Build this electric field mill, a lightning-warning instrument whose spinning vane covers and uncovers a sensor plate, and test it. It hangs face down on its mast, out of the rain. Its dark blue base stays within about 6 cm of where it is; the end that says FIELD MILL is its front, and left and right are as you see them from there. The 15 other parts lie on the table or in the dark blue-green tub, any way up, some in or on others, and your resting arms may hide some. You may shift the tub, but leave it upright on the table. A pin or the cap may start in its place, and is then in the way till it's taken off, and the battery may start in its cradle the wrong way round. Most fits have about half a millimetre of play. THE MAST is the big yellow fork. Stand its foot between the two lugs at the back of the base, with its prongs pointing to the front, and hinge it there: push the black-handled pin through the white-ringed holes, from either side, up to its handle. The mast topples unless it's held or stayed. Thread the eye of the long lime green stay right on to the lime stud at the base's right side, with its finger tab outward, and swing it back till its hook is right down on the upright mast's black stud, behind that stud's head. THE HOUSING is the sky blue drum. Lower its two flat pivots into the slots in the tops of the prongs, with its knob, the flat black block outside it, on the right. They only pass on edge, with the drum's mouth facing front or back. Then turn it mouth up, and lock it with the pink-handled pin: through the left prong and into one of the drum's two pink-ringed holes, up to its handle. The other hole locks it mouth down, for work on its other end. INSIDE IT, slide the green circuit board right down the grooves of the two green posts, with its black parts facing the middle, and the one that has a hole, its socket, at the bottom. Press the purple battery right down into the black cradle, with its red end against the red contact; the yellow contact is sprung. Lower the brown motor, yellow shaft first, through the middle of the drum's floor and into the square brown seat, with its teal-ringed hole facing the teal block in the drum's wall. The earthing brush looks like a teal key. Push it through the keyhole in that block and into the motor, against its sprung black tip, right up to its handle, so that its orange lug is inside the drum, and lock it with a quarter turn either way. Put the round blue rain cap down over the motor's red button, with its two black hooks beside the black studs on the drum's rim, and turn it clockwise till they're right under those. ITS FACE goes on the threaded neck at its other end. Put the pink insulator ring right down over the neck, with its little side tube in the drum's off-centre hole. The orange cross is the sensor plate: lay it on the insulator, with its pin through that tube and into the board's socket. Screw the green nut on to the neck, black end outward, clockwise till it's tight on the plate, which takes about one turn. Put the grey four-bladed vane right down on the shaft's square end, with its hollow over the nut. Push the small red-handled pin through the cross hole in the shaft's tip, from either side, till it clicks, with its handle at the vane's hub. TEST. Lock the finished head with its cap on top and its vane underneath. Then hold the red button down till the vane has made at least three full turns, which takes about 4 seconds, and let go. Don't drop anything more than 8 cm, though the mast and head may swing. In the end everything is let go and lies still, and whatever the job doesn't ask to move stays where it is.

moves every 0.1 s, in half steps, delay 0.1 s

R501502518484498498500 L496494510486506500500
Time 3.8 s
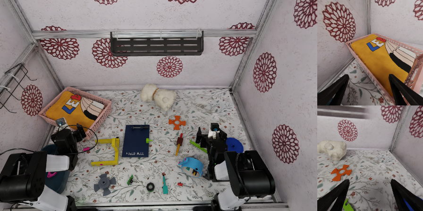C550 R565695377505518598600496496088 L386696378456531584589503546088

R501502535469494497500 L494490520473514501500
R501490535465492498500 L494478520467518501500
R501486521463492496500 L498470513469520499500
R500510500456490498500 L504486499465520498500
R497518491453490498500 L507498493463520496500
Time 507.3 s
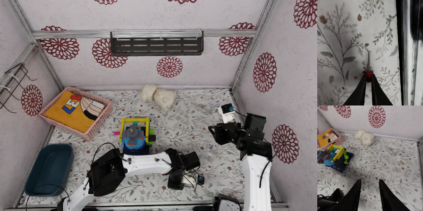C550 R558662359459558570590517539037 L524722315513599495479498402010

R449494516477486519500 L475394526502498493491
R443490516476484521500 L465386533503496492491
R439496517473484523500 L455380540503496489491
R437500513470484523500 L448386539504496490491
R436500511468484522500 L443398533502498493491
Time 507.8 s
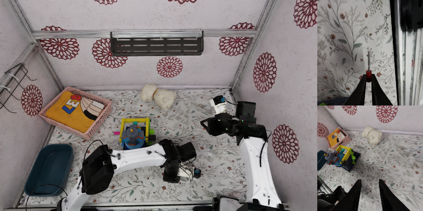C550 R549661364448562558585530544037 L518707320515599495480499402010

R433502511468484522500 L436410526
R432502510467484521500 L430416523500498497491
R432506507467484521500 L428418517
R432508507466484519500 L425414514
R429510504464486518500 L423412513502498496491
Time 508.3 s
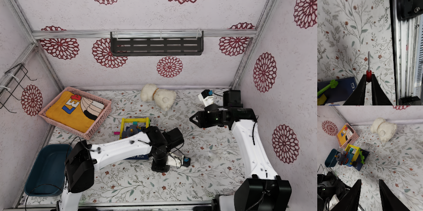C550 R537663368437565542577545546037 L506695325516599495482498402010

R428510503463486516500 L423416510
R425512500464486515500 L421420507502498496491
R426514498463486513500 L418424504
R428516497463486513500 L419428500502498496491
R425520494462486512500 L418428495
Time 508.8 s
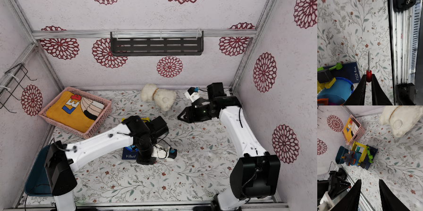C550 R523665371430567523570557544037 L491683327517598496484498401010

R422522491460486510500 L417430491502498496491
R424522490462486509500 L418434490502498496491
R421526487460486508500 L417436497503498492491
R418530484457486508500 L415438501504498490491
R425530480459488506500 L424444504506500489491
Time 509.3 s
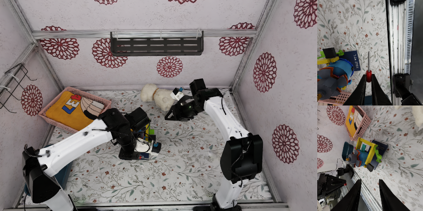C550 R509670372427568504564567538037 L476673328520598497487500401010

R427532476462488503500 L433456525507498490491
R431530475463488502500 L443470544507496490491
R430528476466488502500 L448482558506494492491
R437528477469490502500 L453488567507496493491
R448528478470490501500 L460494571507496493491
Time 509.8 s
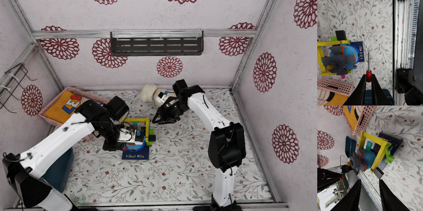C550 R495677370427567488561572533037 L464670337523597501493503400010

R457526478473492501500 L469498577507496493491
R469518482479494501500 L467498581509496492491
R482512481482496501500 L467494579510496490491
R490504484486498503500 L469490571513496490491
R493502487486498503500 L481486549511498492491
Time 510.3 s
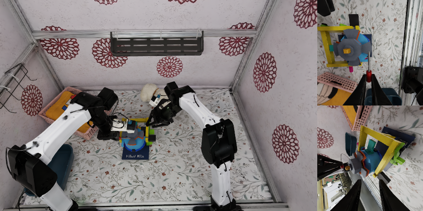C550 R490679369428567482561573530037 L455674351524597503498503400010

R493504487487498501500 L488484542511498492491
R495504489487498501500 L489484538510496493491
R495506489490498501500 L486484541510494493491
R496504490493500501500 L488486539509494495491
R497502494 L491484534509496495491
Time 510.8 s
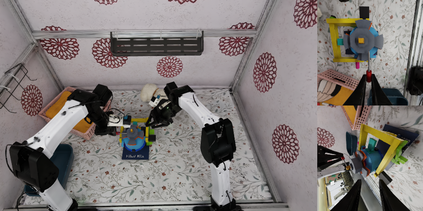C550 R489680368428566479560575527037 L451675356525597505501505400010

R499502496 L501486524507498493491
L508490514506500494491
R501504499 L513492510504500496491
R501504499 L514498506
L513498505
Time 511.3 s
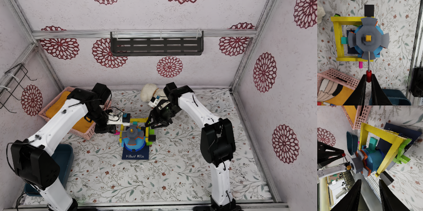C550 R489680367427565478560576526037 L451676359526596507501506400010

L511496503
L506494503
R501496501 L503494503
R500496500 L503494503
R500496500 L503492503
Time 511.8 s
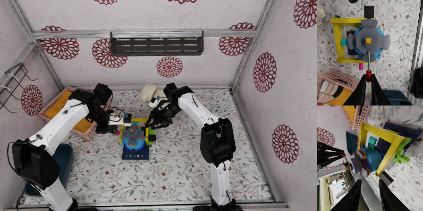C550 R489680367427565478560576526037 L452676359526596507500507400010

R500496500 L503492503
R500496500 L501492501
R501496499 L503492503
R501496499 L501492501
R501496499 L501494501
